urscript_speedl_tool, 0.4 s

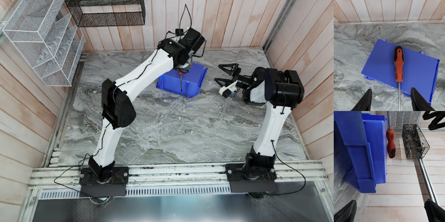R 242 719 635, -88 0 47, 0 -100 0, 90. L 37 610 615, -3 72 69, 100 2 3, 54. Camera 842, -1 86 51, 100 2 0

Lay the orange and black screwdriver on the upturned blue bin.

speedl(in_tool([0.000, 0.000, 0.000, 0.00, 0.00, 0.00]), a=5) # right
rq_move(17) # right
speedl(in_tool([0.001, -0.001, -0.002, 0.00, 0.00, 0.00]), a=5) # left
rq_move(109) # left
